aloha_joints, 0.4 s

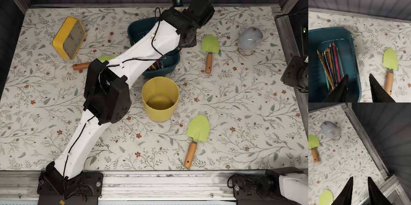R joints 7 70 72 -68 27 30, 273 -342 234, 42 -38 -82, -49 -86 15, 33. L joints -40 145 140 -58 -23 -42, 490 -31 109, 57 1 -82, 11 -99 5, 48. Camera 0 37 726, 37 1 -93, 2 -100 -1
[-0.706, 2.524, 2.447, -1.014, -0.394, -0.738, 0.52, 0.128, 1.224, 1.265, -1.194, 0.465, 0.517, 0.36]

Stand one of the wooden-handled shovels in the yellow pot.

[-0.845, 2.556, 2.444, -0.953, -0.473, -0.736, 0.52, 0.128, 1.224, 1.265, -1.194, 0.465, 0.517, 0.37]
